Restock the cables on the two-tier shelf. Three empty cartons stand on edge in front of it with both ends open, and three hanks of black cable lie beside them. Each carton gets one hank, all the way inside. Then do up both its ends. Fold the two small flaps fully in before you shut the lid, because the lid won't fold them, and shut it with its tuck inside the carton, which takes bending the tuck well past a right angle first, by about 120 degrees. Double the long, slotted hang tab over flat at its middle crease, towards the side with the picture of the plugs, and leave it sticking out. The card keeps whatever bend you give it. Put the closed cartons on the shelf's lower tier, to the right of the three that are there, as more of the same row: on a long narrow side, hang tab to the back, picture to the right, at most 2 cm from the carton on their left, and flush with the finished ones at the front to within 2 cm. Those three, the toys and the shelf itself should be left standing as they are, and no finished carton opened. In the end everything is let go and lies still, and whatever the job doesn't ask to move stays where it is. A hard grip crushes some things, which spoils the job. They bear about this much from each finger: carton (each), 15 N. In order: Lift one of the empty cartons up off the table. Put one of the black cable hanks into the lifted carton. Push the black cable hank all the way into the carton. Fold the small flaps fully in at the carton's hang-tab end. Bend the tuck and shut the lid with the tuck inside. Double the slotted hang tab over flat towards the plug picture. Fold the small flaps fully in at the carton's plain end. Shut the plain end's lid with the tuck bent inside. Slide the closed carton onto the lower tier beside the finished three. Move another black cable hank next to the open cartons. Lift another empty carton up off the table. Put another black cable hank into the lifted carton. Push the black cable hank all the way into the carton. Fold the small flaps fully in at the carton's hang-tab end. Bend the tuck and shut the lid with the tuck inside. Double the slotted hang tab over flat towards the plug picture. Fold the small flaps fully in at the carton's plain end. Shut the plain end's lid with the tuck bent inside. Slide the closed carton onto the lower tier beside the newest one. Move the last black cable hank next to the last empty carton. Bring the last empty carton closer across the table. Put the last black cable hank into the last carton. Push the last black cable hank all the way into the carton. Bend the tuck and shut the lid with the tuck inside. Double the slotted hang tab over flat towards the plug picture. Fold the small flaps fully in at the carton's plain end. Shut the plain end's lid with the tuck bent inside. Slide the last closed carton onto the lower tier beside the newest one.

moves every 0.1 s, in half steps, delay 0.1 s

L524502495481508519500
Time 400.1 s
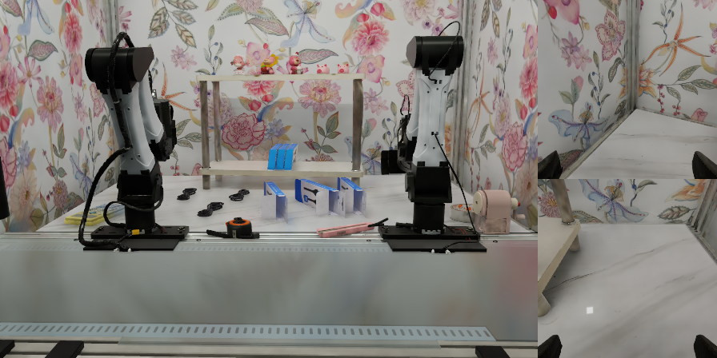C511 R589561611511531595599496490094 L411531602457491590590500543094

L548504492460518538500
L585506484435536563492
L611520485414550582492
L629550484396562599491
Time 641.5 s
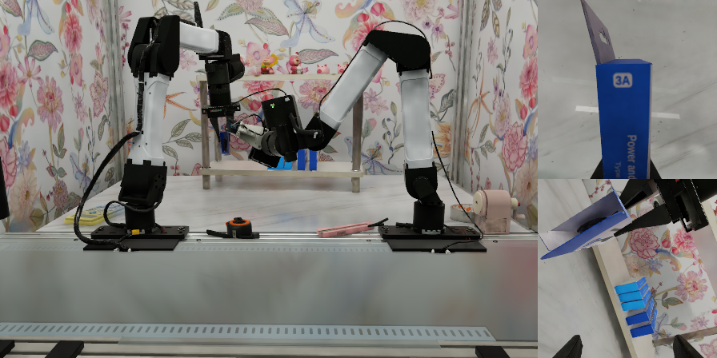C511 R487540573471510595529406519072 L466542600503600508596494528021

R464476538531508431516 L485490519503402516500
R478476539525506441509 L482488511505440514500
R490478537520508453500 L484486511507466512500
R501480526513508471500 L489488513508482510500
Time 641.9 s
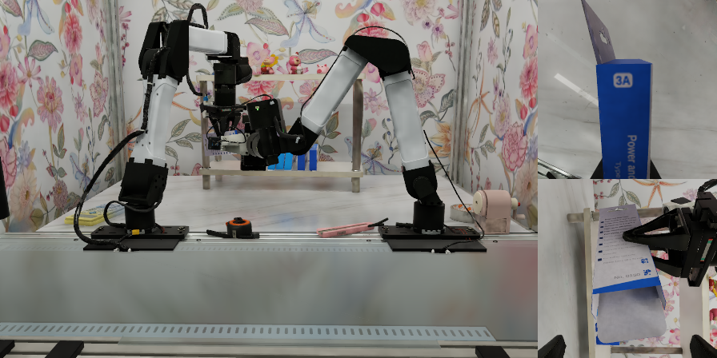C511 R482540576474507596498400507088 L466542600497600505578500562021

R501482516507506484500 L491490514508490510500
R503486512504504492500 L491492514508494508500
R503486512504506498500 L493492516510496508500
R502486510 L493494514508498506500
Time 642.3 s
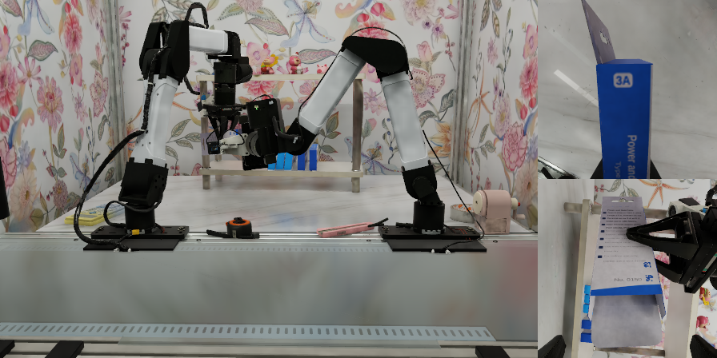C511 R482540577474507596490401504088 L465541601494600505576501565021

R502486510 L497494512506500504500
R502488510 L498496510
R504492508 L500498506
R502498504
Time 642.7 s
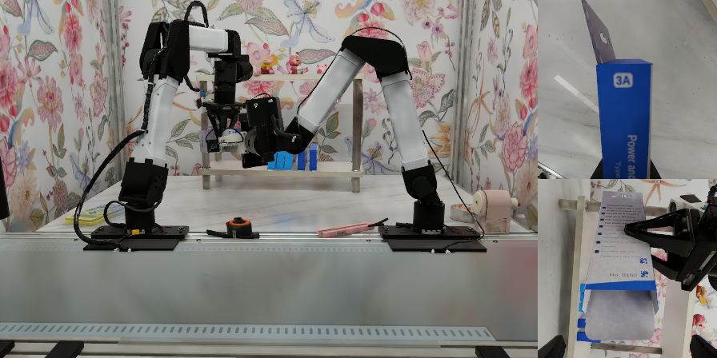C511 R482538578476506597491400503088 L464540602492599508576500565021

hold
hold
hold
R508508500498504492500 L514502495500504500500
R516518501497508486500 L524502489500508500500
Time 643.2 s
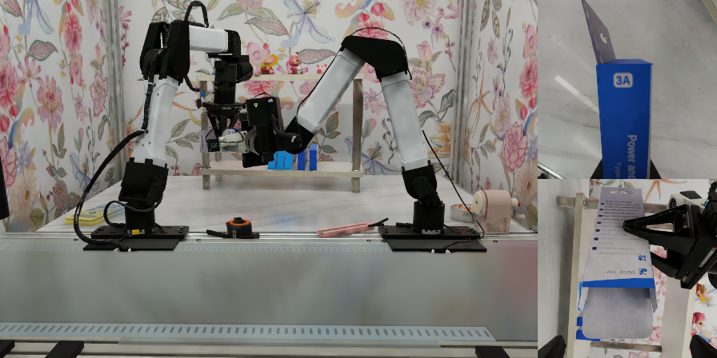C511 R482538579477505597491400503088 L464541602492599508576501565021

R520518503497510484500 L537500482500514500500
R518518501497510484500 L543500478500516500500
R514514501497506488500 L535500480500512500500
R510510500498504490500 L527500485500510500500
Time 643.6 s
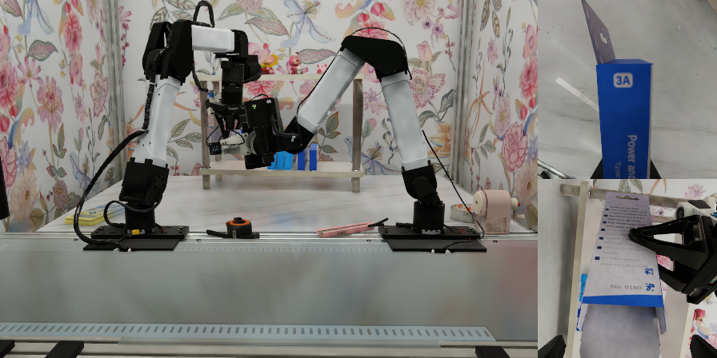C511 R484540579481507598486401504088 L470541599493599508580501560021

R506508500498502494500 L514500493
R506506500 L506500498
R504504500
R504504500
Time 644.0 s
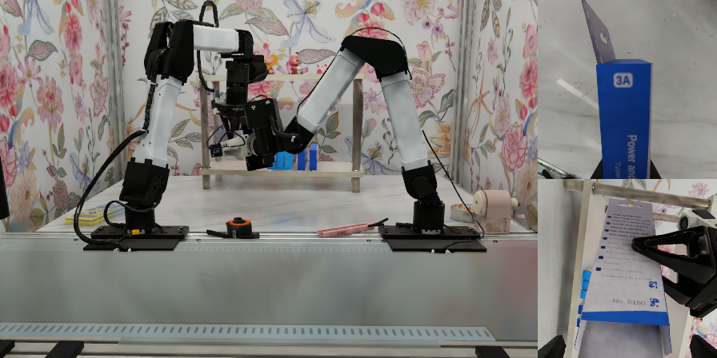C511 R485541579483508598484401505088 L473541598493599508582501557021

hold
hold
hold
R502496500
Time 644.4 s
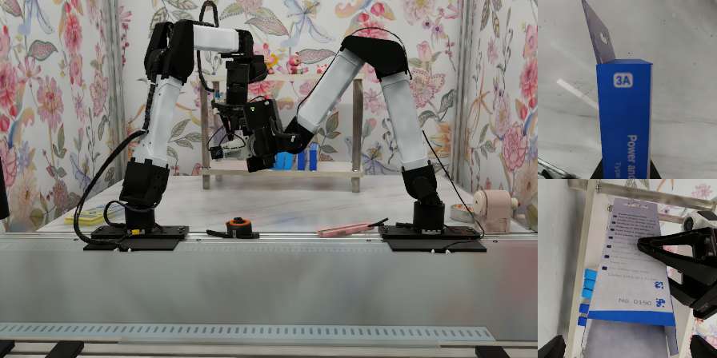C511 R485541579483509598482402506088 L473541598493599509582501557021

R502494500
R502494500
R502494500
R500494500
R502494500
R502494500
R500496500
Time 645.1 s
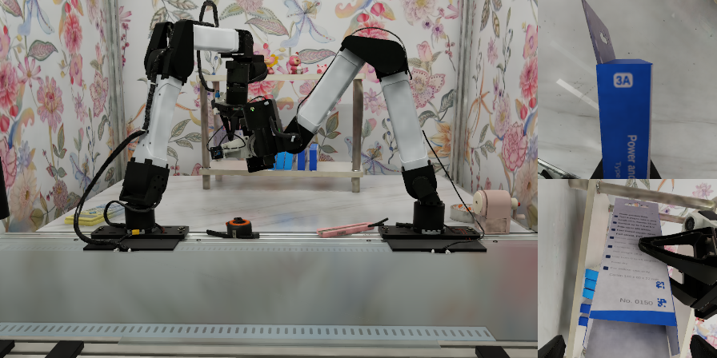C511 R485541579483509598483402506088 L473541598493599509582501557021

hold
hold
hold
R500500500500500500460
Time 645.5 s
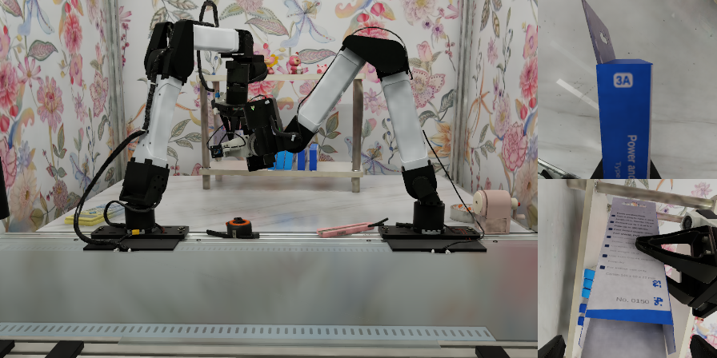C511 R485541579483508598483402506088 L473541598493599509582501557021

R500500500500500500460
R500500500500500500470
R500500500500500500490
R500500500500500500495
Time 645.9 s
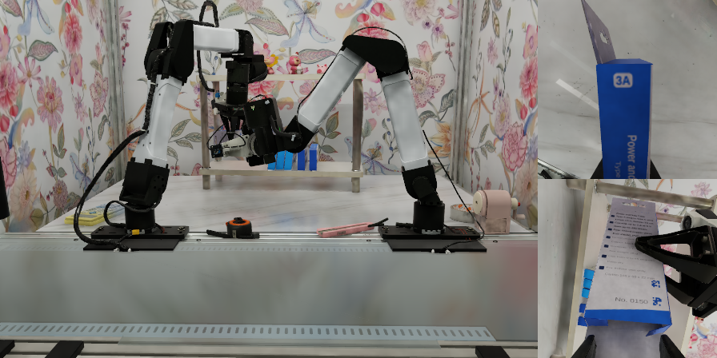C511 R485541579483508598483402506042 L473541598493599509582501557021

hold
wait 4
R500500500498500510500 L510500494500508500500
R500500500497502520500 L519500487500516500500
R500502500497502518500 L523500485500520500500
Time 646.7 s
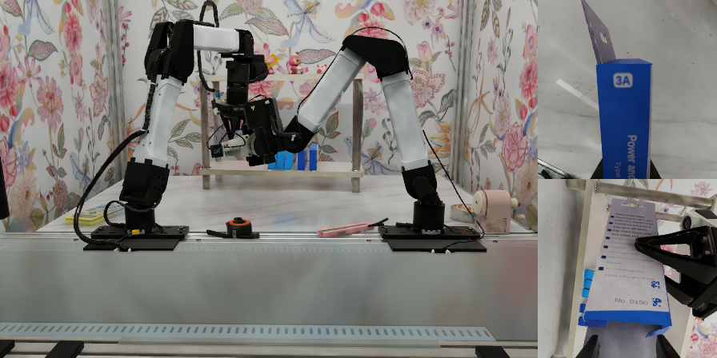C511 R485541579483508598486401506040 L474541597493599509583501556021

R500500500499500512500 L519500485500520500500
R498502500499500516500 L513500485498514500500
R496502500497500522500 L511500483496512500500
R496502500497500524500 L509502482494508498500
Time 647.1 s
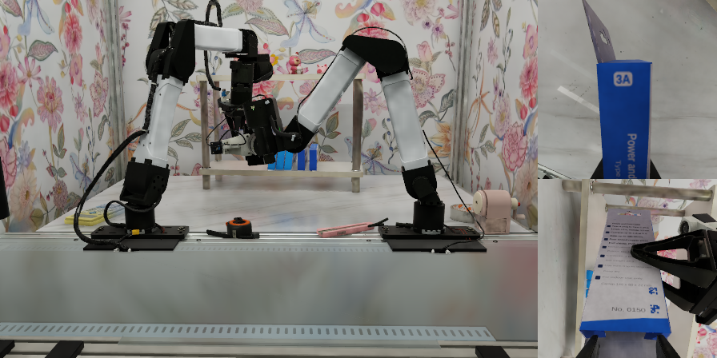C511 R486541579484508598493400507040 L476541598492599512586500551021

R496502498497500524500 L507502482494508498500
R496502498497500518500 L490502492494494496500
R496502500499498512500 L474502503494482496500
R501506484497504512489 L474502501494482496500
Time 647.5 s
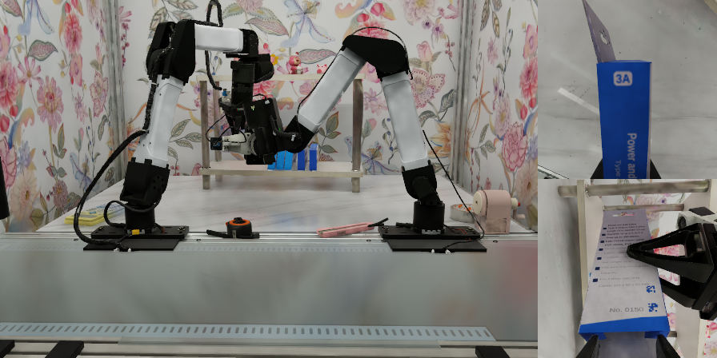C511 R486540579484508598501400508040 L476541598492599512586500551021

R507508470493510512489 L480502499494486496500
R506506458486508545476 L490502494494492496500
R504498452482500577481 L496502492494496498500
R506492460475498607480 L494500492496496498500
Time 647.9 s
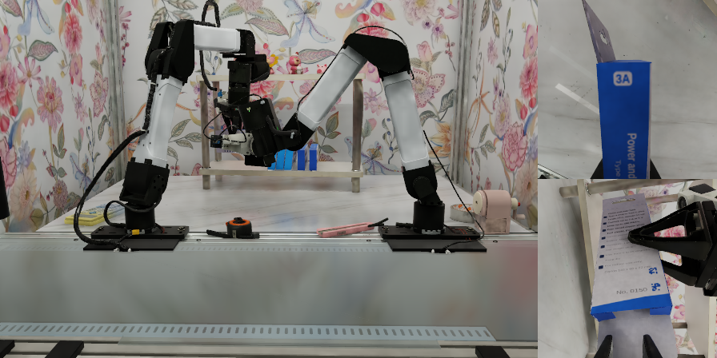C511 R486541576486510599514402512016 L474541598493599511583500555021

R513498469470500624489 L494500492
R515510479462502634500 L496500494
R513520483459502642500 L496500496
R509522488459508644500 L496500496
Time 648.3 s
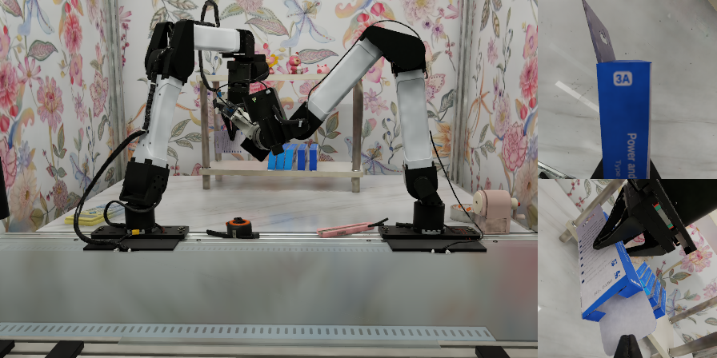C511 R488536573482512598568430521000 L474541598493599510583500556021

R508518494461512644500 L498500496
R504518496471510601500
R502518496481504559500
R500518494487500527500
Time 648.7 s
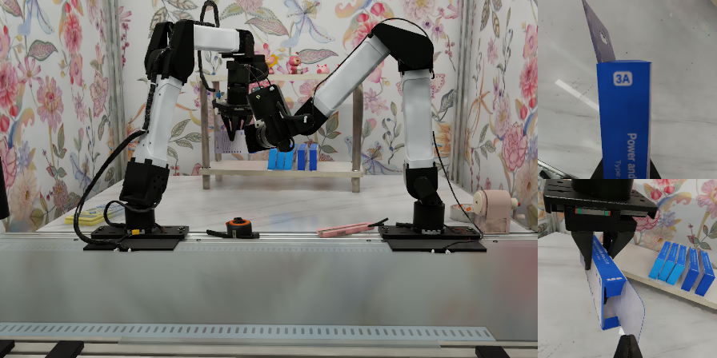C511 R490535572479514597597492522000 L473541598493599509582501557021

R500516494492498510500
R500516494494498502500
R498514494
R498510496 L500496500
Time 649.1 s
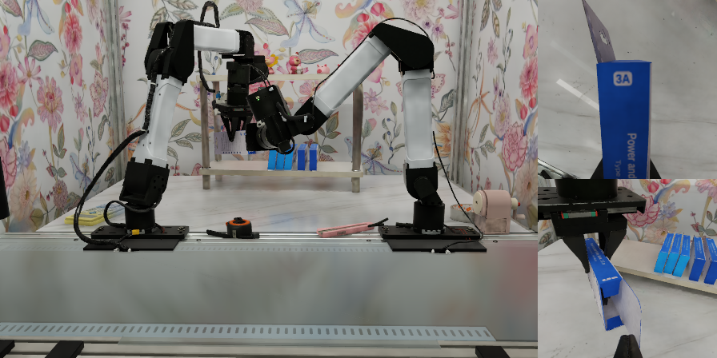C511 R490536572479515596598498522000 L473541598493599509582501557021

R500508496 L500496500
R500504498 L500496500
hold
hold
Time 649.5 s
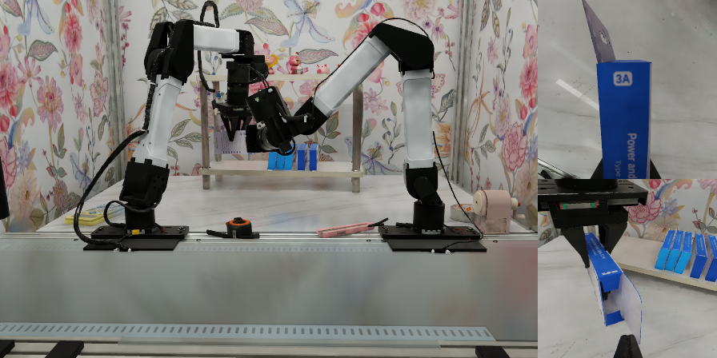C511 R490537572478517596597497523000 L473541597493599509582501557021

hold
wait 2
R514498507500496498500
R527498515498492498500
R527496525498494500500
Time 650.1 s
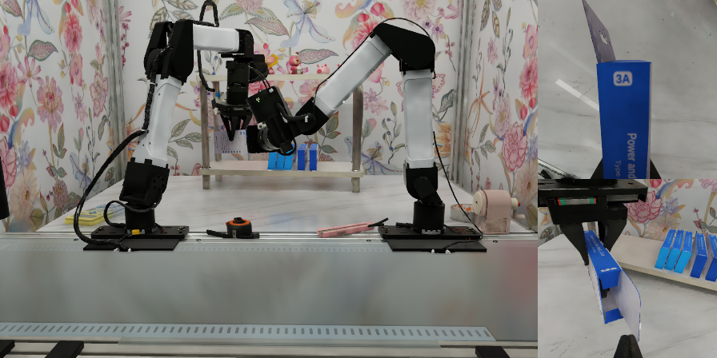C511 R492538572477518596597496524000 L473541597493599509582500557021

R520490533
R500496534502498502500
R487504531502498498500
R479504517502500498500
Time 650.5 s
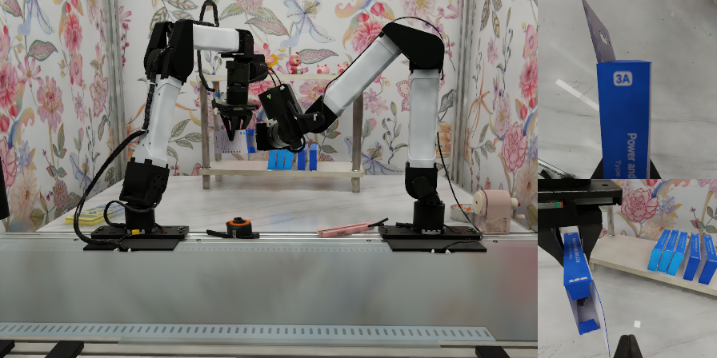C511 R495536577477518596597497524000 L473541597493599509582500557021

R470508503502500496500
R462504492
R461498486
R463496482
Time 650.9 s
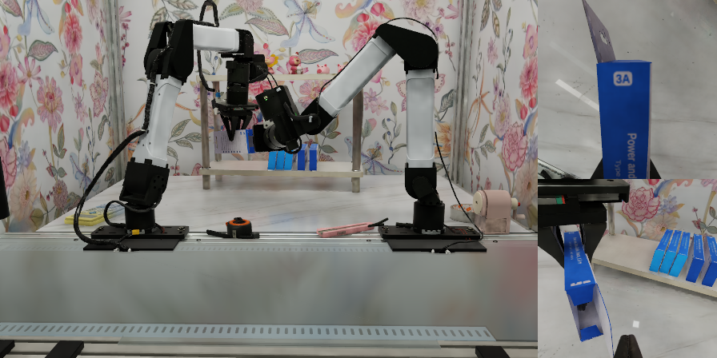C511 R493537577477518596597496524000 L473541597493599509582500557021

R467498483502502500500
R474502497
R476504507500502502500
R481504515
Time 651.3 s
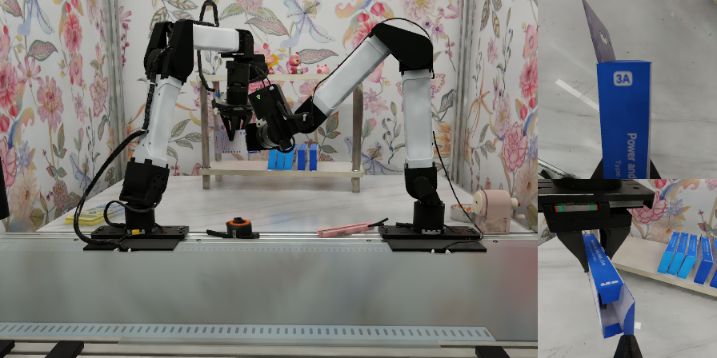C511 R489537575476518595597495525000 L473541597493599509582500557021

R483504519
R485504519
R489506523
R489502517
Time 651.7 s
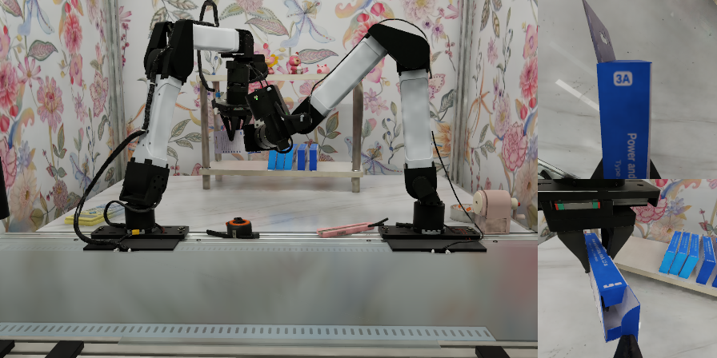C511 R488537577476518595597495525000 L473541597493599509582500557021

R487502513
R484502507
R486502507
R486502507
